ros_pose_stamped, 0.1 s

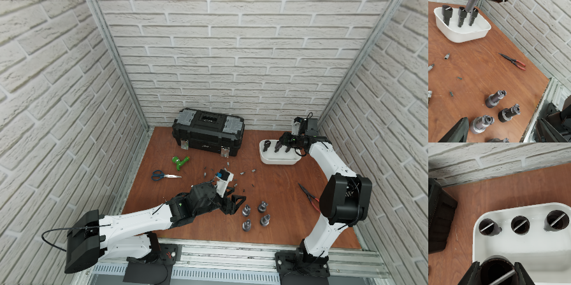R 515 -288 189, 67 19 -72, -4 -96 -29, 37. L 191 -31 217, 45 -81 -37, -66 -58 47, 63. Camera -93 37 870, 64 5 -77, 6 -100 -1
right_pose: {position: {x: 0.5150, y: -0.2883, z: 0.1888}, orientation: {x: -0.924, y: 0.070, z: -0.354, w: 0.129}}
right_gripper: {position: 0.0368}
left_pose: {position: {x: 0.1906, y: -0.0314, z: 0.2170}, orientation: {x: 0.799, y: -0.218, z: 0.391, w: 0.402}}
left_gripper: {position: 0.0630}

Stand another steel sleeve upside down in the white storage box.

right_pose: {position: {x: 0.5476, y: -0.3421, z: 0.1701}, orientation: {x: -0.921, y: -0.022, z: -0.389, w: -0.005}}
right_gripper: {position: 0.0000}
left_pose: {position: {x: 0.1493, y: -0.0476, z: 0.1552}, orientation: {x: 0.749, y: -0.413, z: 0.406, w: 0.322}}
left_gripper: {position: 0.0621}
